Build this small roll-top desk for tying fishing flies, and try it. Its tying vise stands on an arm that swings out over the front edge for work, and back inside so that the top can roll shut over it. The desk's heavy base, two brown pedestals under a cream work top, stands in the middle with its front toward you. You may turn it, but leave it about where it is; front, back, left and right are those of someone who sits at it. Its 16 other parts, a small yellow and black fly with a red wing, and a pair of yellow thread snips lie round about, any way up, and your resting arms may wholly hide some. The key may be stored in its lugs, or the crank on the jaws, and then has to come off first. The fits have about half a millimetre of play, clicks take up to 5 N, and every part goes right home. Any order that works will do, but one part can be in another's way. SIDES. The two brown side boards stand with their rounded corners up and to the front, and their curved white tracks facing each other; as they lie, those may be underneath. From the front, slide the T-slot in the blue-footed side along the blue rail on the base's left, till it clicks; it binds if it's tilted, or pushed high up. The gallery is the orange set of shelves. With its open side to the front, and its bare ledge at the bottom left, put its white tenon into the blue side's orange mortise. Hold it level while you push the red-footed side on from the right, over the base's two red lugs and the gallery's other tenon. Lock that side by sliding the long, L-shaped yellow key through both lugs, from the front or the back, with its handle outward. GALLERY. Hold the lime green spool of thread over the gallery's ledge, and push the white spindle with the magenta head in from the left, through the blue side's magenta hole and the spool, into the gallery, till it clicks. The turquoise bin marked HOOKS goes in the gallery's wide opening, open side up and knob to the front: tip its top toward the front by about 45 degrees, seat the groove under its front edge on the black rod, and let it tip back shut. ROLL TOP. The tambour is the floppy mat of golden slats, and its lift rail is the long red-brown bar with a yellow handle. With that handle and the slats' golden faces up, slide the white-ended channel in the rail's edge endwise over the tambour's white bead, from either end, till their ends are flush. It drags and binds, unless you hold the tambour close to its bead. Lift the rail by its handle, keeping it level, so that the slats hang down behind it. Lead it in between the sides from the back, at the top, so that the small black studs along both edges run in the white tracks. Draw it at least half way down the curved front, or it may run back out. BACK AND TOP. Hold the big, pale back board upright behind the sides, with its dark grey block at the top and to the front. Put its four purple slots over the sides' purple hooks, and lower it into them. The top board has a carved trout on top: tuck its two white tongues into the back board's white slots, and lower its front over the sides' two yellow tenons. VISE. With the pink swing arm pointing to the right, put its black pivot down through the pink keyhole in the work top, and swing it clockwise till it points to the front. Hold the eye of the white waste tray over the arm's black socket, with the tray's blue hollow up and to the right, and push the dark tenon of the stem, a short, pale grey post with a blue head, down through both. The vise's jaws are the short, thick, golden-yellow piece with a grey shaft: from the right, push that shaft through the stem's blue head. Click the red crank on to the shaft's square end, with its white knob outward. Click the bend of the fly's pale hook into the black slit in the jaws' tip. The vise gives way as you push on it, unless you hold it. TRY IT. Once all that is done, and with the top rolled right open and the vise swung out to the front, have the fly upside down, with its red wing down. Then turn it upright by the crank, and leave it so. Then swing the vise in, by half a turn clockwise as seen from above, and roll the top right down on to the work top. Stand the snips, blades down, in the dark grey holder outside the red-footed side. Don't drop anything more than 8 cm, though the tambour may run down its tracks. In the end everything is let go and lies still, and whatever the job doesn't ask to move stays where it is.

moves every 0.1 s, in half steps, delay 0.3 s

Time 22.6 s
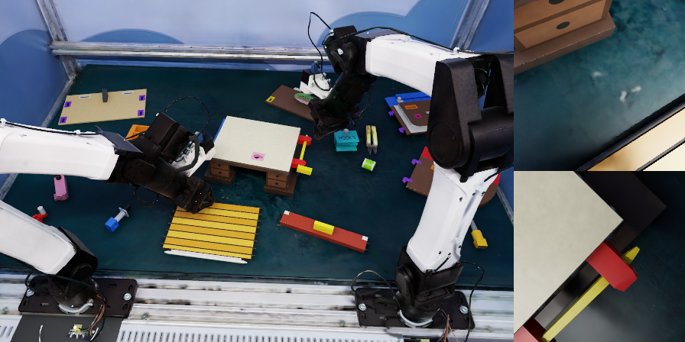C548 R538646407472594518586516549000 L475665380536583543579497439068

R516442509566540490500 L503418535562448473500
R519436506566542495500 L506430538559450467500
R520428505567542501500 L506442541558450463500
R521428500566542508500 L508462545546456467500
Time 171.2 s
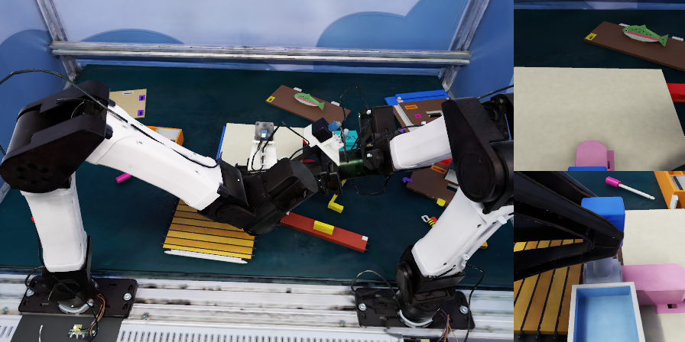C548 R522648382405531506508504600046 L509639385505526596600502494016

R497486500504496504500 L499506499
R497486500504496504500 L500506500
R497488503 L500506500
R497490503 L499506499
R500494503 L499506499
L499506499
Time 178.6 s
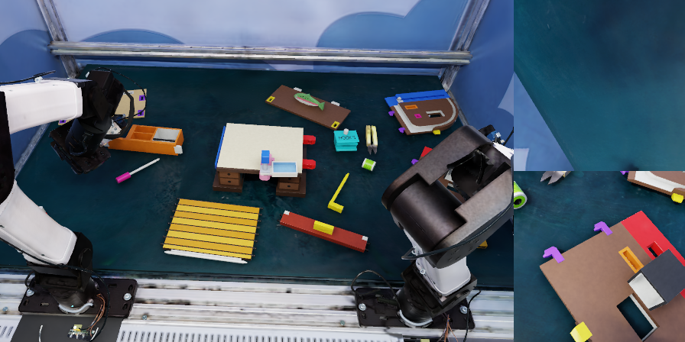C548 R609643374486561578591478534046 L403652389444580521565558451037

R494540441483528522500 L466522434459516468500
R493540448484522521500 L476520446465514471500
R490544448486522522500 L483516444466516464500
R491550444487526526500 L486514444467518456500
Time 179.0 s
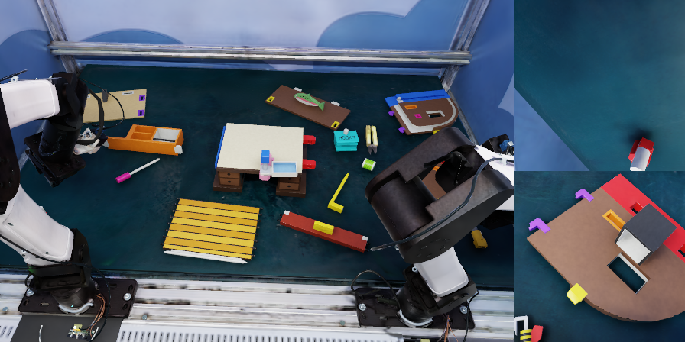C548 R613644366496565576597483519046 L393655380450586506568543440037

R497558441489524527500 L495514449471516455500
R497562449491518527500 L506518460474516457500
R495558461494508524500 L523518475478516461500
R487546475494502519500 L526516486486512468500
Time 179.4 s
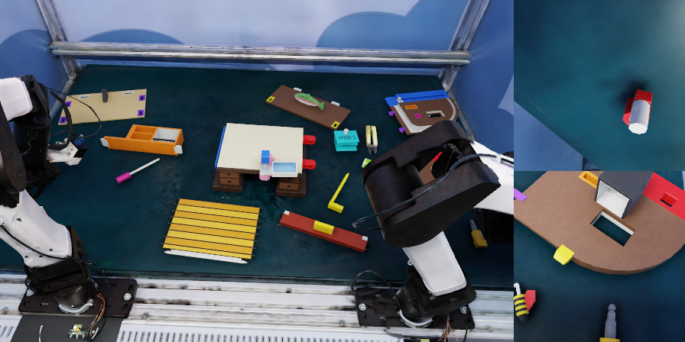C548 R616647357505568573599489504046 L385655371461592494571526435037

R488538481496498513500 L526512492490508475500
R488532484496496510500 L527510497492506479500
R489534482496498510500 L527510500493504481500
R489532485496496510500 L526510502493504481500
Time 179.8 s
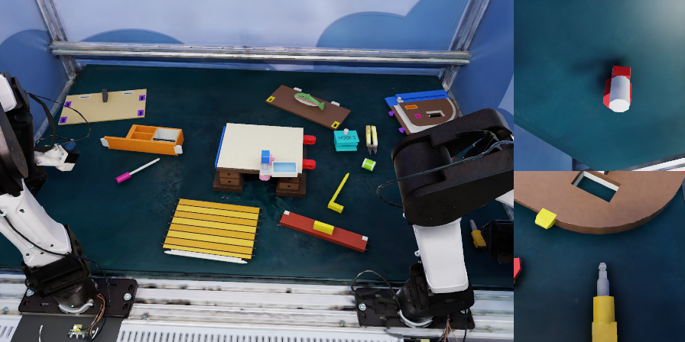C548 R619653351505570572600497496046 L385656368470595488570513429037

R491528486496496507500 L527512500492502482500
R494528486498496509500 L527512500492502482500
R495526488497498506500 L527512500492502482500
R496524486497498506500 L527510503493502483500
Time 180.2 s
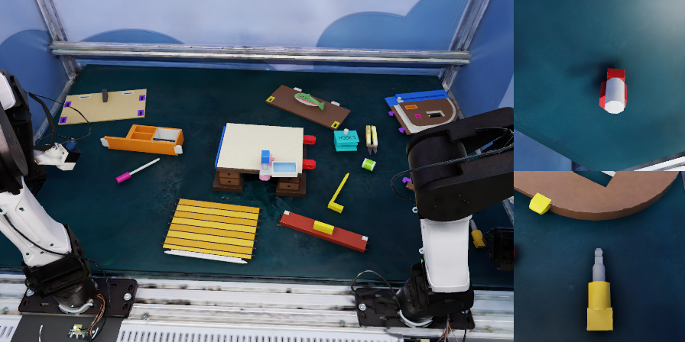C548 R620656349504570571600498496046 L385656369473595488569511428037

R494518492497498506500 L526510502493502483500
R491516495498498509500 L524510497495500485500
R489512498499496507500 L522510496495500485500
R489512498499498507500 L524510495495500485500
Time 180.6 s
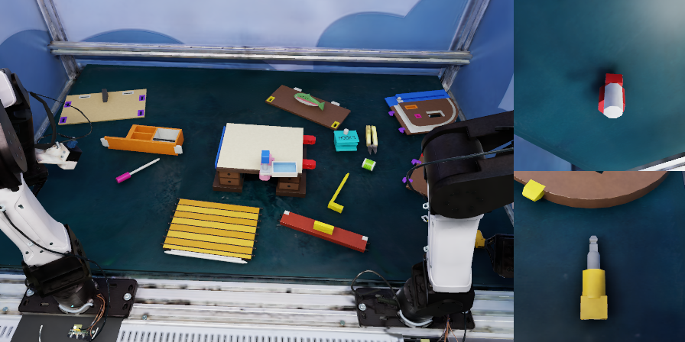C548 R621658347504570571600498496046 L386656369474596487569509428037

R489510498496498507500 L524510495494500486500
R487510499498498509500 L518508495495500488500
R489510501499498507500 L513506498497500492500
R489508501499498507500 L507502498
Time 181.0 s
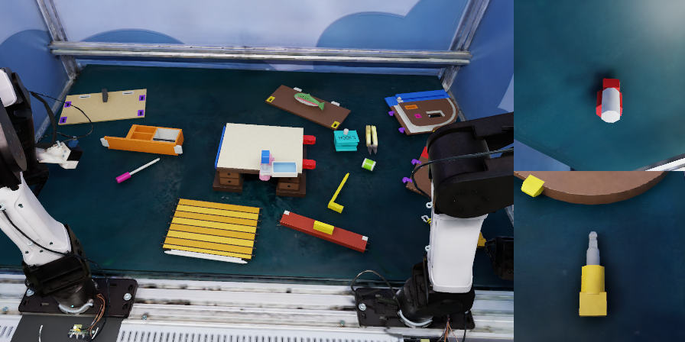C548 R622658347504570571600498497046 L387657369476596487569507427037

R490504502
R492502500
R493500502
R493500502
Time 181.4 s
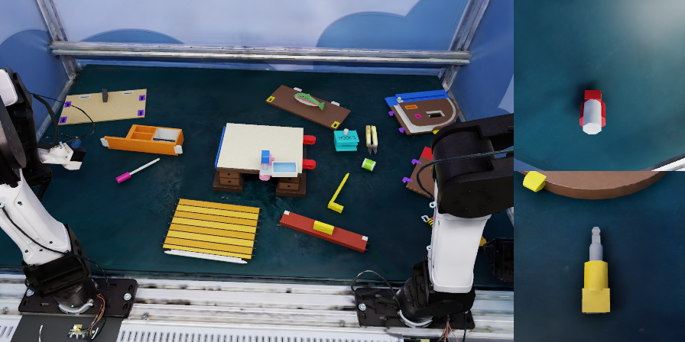C548 R621659346502571571600500497046 L389658369481597485569502427037

R496500502
hold
hold
hold
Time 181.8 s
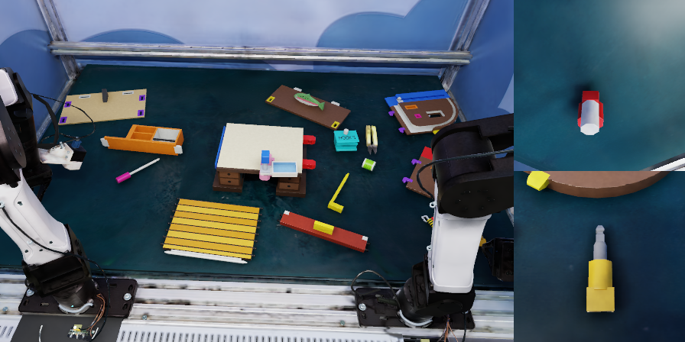C548 R620659346501571570600501497046 L389658369481597485569502427037

R500518518500500500492 L494522497
R499530531500498500492 L491540492
R502532531500500500495 L491544492
R511528526 L492546488
R520526523500506494500 L488542492501502501500
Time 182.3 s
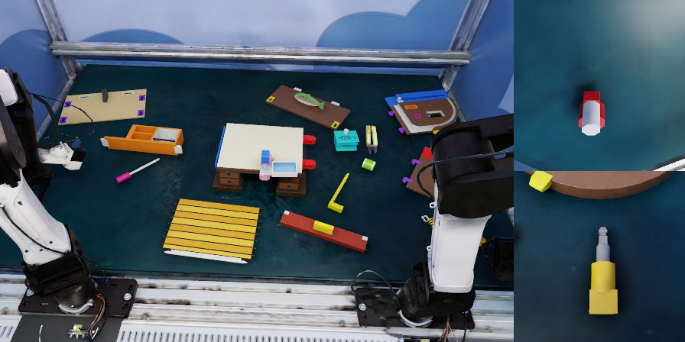C548 R619660348500571570600502499041 L389658369481597485569503427037

R515520519501504496500 L490534493
R516520518501506496500 L491534492
R518518516501506496500 L491530495
R514518518501504496500 L491532492
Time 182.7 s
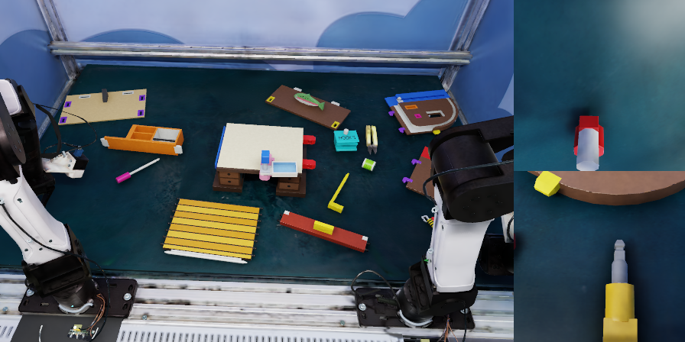C548 R618665352497571570600503501039 L389664368481597485569502428037

R513512512501504496500 L494526492
R513512512501504496500 L494524489
R512512514501504496500 L494524489
R509516514 L495526488
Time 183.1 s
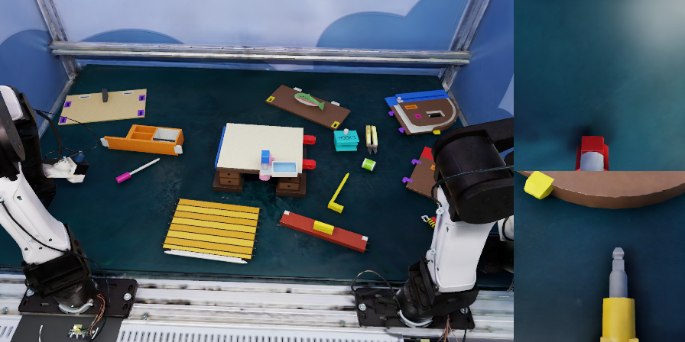C548 R619667354498571570600503500039 L388667368481597486569503427037

R509516514 L495528488
R512510511 L495522490
R513506506 L495516490
R513502504501504496500 L497512492
